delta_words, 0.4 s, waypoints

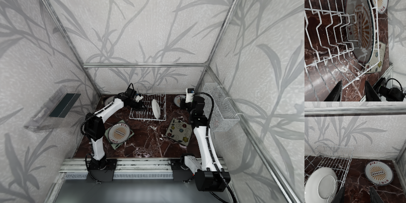R 220 549 487, -13 30 95, 99 5 12, 35. L -74 715 515, 68 72 12, 73 -66 -18, 33. Camera 905, -1 77 64, 100 1 0

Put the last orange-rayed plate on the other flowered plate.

R right 0 tipaway 0 open 1 L right 31 up 20 away 32 tipaway 2 tipright 10 open 1
